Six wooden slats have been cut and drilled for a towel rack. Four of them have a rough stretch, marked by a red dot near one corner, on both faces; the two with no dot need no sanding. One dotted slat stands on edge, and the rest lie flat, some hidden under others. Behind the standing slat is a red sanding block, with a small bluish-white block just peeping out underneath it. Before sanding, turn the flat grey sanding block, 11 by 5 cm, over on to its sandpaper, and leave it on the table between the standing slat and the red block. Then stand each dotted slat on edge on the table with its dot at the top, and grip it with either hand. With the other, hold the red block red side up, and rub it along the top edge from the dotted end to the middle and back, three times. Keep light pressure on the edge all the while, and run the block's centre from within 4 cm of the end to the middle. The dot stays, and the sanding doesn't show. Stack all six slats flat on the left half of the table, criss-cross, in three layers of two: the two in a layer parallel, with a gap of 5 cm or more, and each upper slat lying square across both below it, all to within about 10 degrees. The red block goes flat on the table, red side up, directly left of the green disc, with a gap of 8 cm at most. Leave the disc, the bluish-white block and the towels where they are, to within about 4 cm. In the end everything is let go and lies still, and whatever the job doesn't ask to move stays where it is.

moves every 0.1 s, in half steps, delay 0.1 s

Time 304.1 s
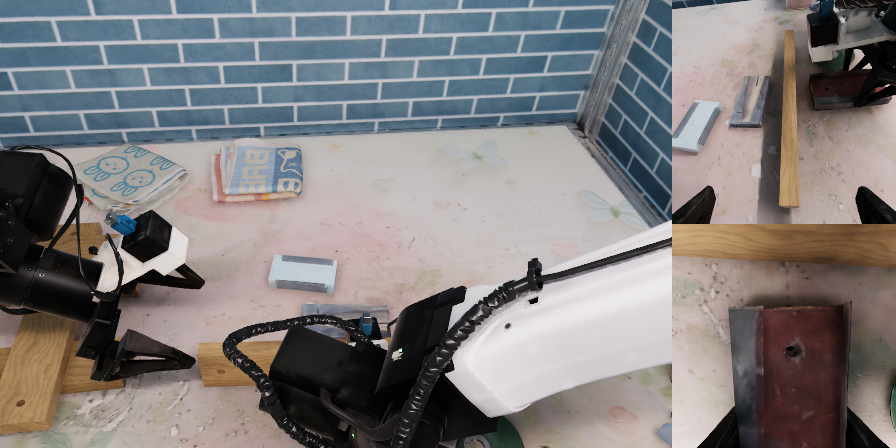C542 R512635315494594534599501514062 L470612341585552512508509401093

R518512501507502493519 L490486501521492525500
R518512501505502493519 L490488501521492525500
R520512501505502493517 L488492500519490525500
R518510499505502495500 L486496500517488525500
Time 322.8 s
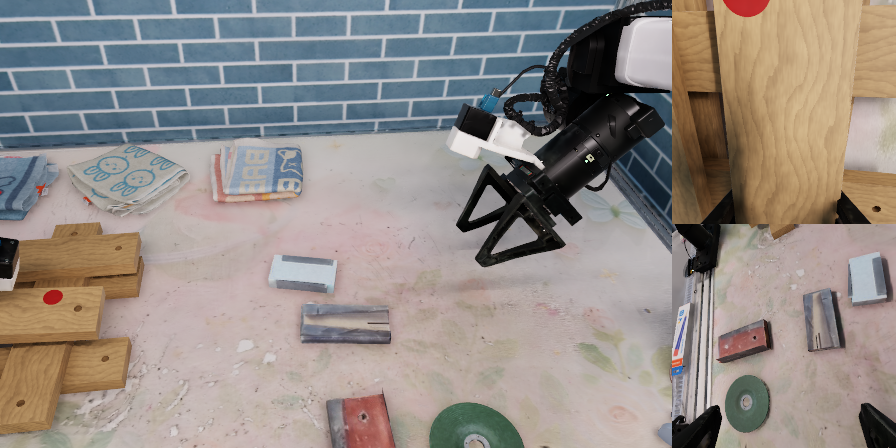C542 R540599357428565476502537593092 L401620345508599513513512402058

L537514455478502481490
L537514455478502481490
L537514455478502481490
L534512456478502481490
L532508460482502481490
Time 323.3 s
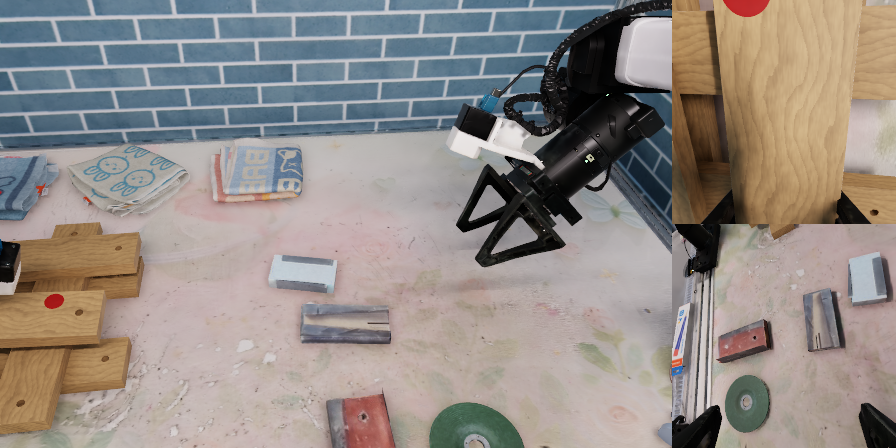C542 R540599358428565476502537593092 L403621343510599510513509401058

L527502467486502486490
L520500474489502490490
L513498482493500493490
L506498489494500497490
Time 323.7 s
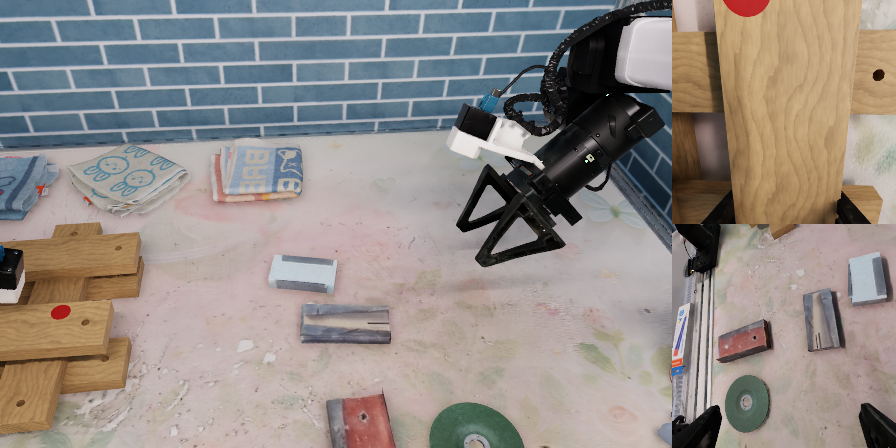C542 R540599358428565476502537593092 L405622340515599506513504401058

L503498494
hold
hold
hold
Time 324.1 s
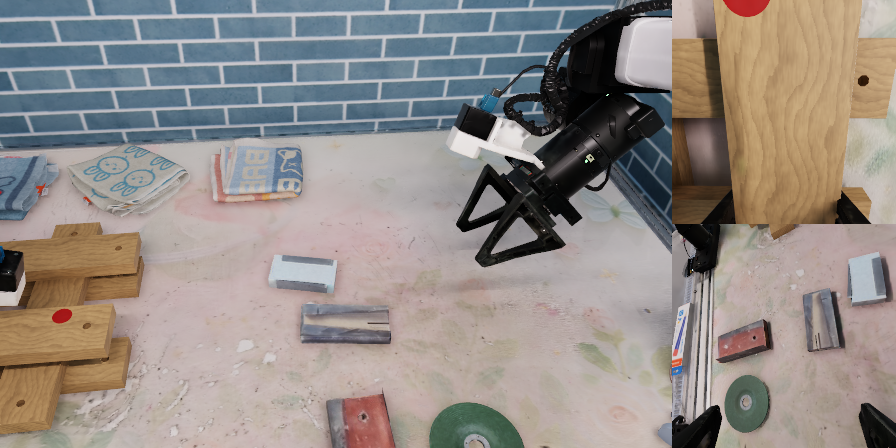C542 R540599358428565476502537593092 L406622339517599504513501401058

L497500504
L497500504
L497500504
L497500504
L497500504
L497500504
L501506504502500498490
L505512505503500496490
L507524505503500494490
L512534504503500492490
L512538502503500492490
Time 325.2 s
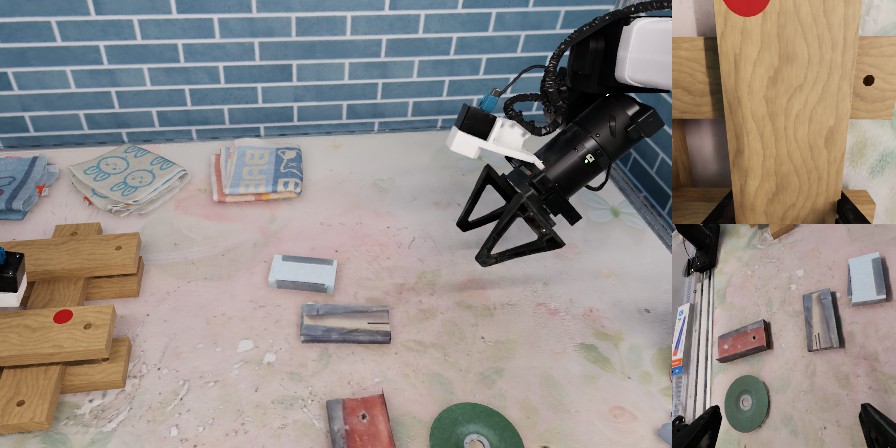C542 R540599358428565476502537593092 L406623339517598504513502401058

L510536503503500494490
L507526507
L505518507
L505512505
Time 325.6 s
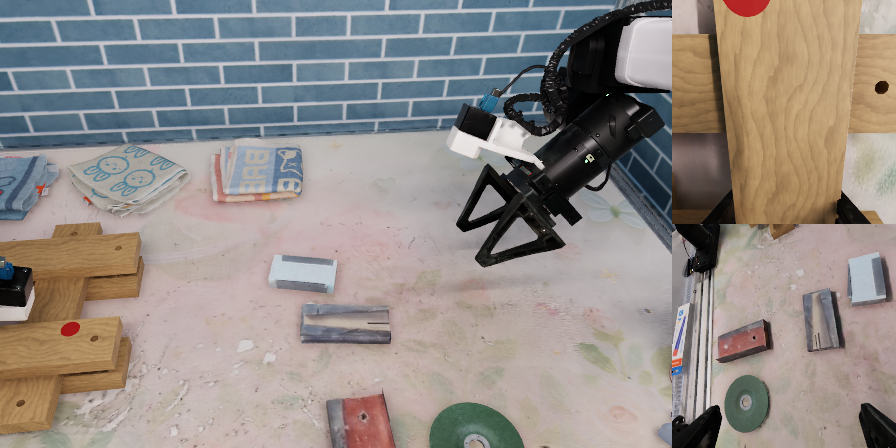C542 R540599358428565476502537593092 L407628339518598503513501401058

L506508503
L508506501503500496527
L508506499503500496526
L508506499503500496524
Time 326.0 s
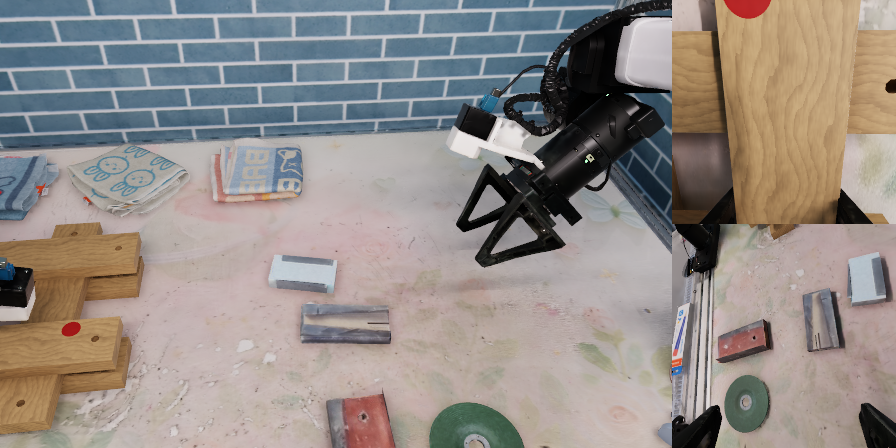C542 R540599358428565476502537593092 L407629340519598505513502401083

L505506497
L503504496
hold
hold
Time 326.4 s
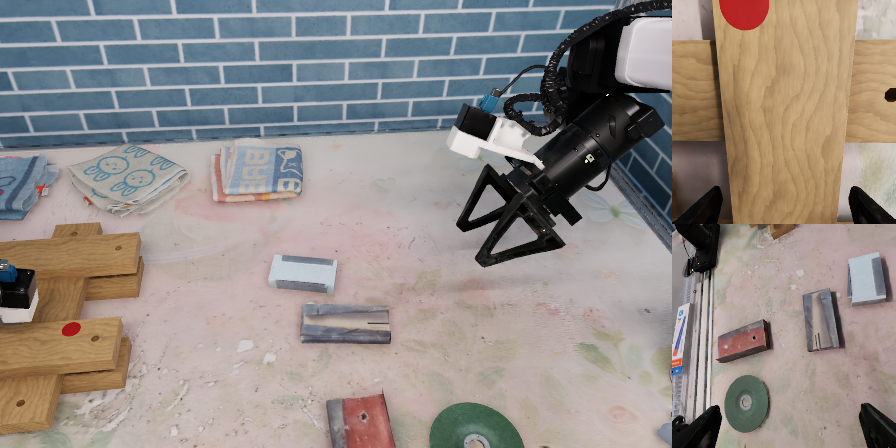C542 R540599358428565476502537593092 L408630340520598505513502401084

hold
L496478501
L493456505503500505500
L494426501501500504510
L494402499501500504510
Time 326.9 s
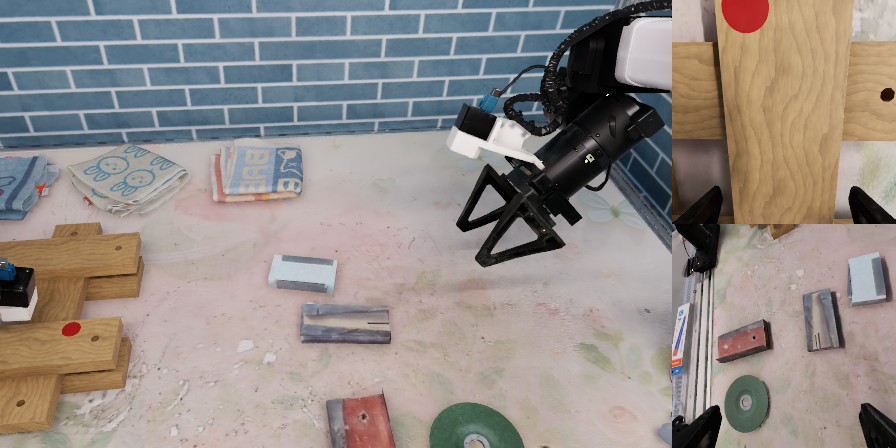C542 R540599358428565476502537593092 L407626341519598507513504401088

L497394492495500503506
L501398480490500501500
L504420474486500498500
L504440472486500498500
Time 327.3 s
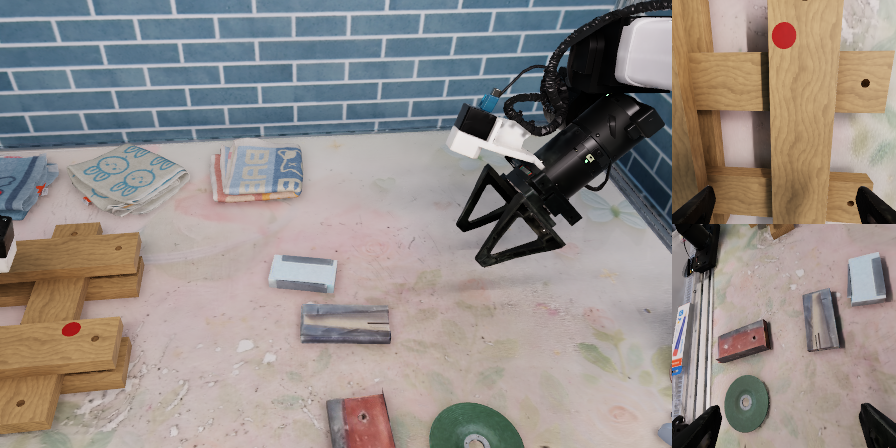C542 R540599358428565476502537593092 L407610343518598509513507401093

L504464474488500500500
L501478480492500501500
L498486486494500503500
L495488491
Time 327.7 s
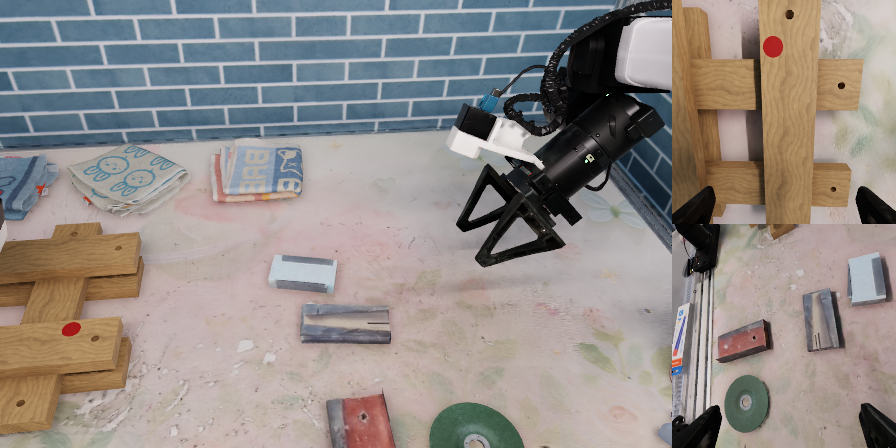C542 R540599358428565476502537593092 L408607340520598506513503401093

L495488493
L495488495
L494490497
L496494497
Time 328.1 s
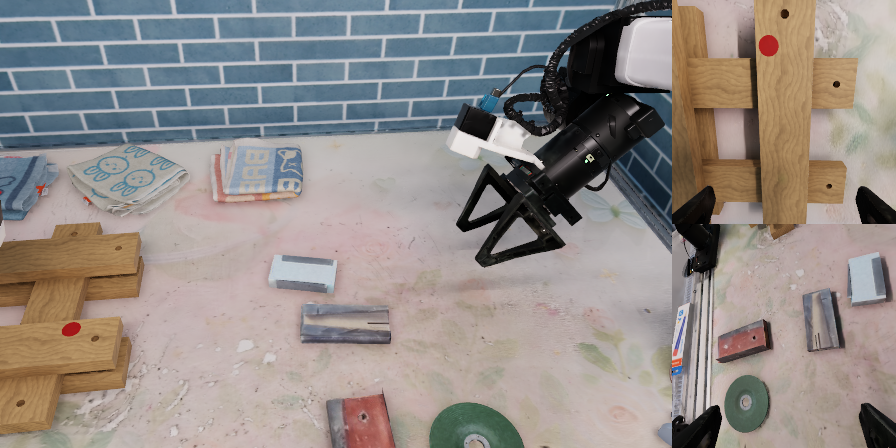C542 R540599358428565476502537593092 L407606339519598505513502401093

hold
hold
hold
hold
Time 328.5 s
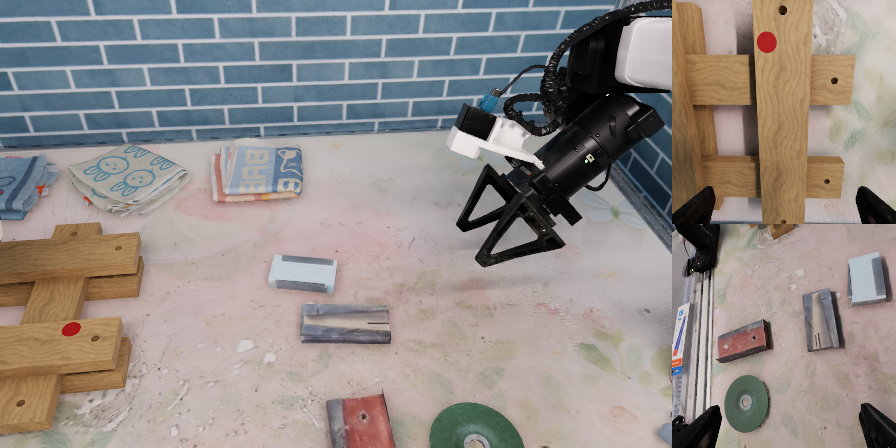C542 R540599358428565476502537593092 L407606339518598504513502401093

hold
hold
hold
hold
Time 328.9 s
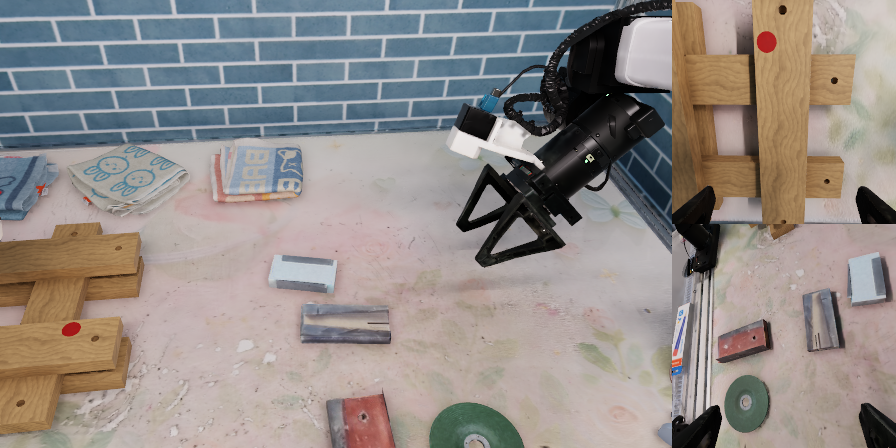C542 R540599358428565476502537593092 L407606339518598504513502401093

hold
hold
hold
hold
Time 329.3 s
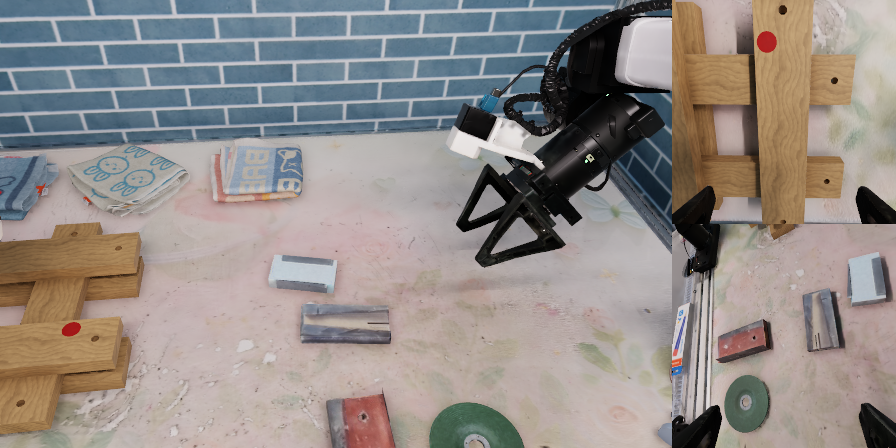C542 R540599358428565476502537593092 L407606339518598504513502401093

hold
hold
hold
hold
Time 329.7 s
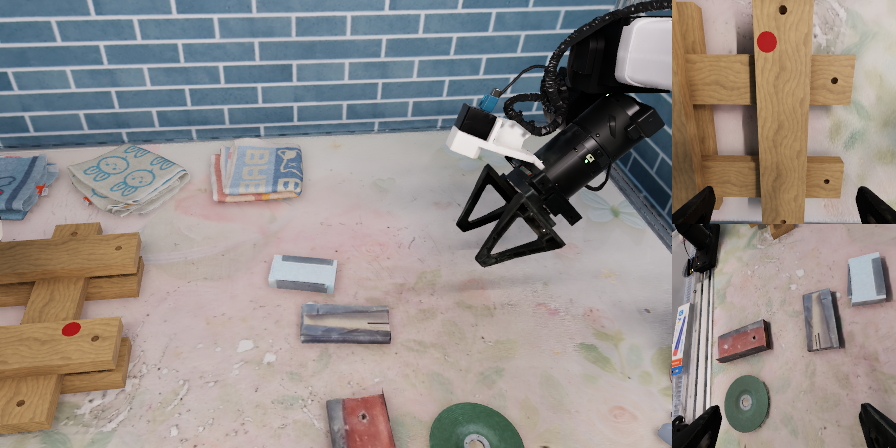C542 R540599358428565476502537593092 L407606339518598504513502401093

done
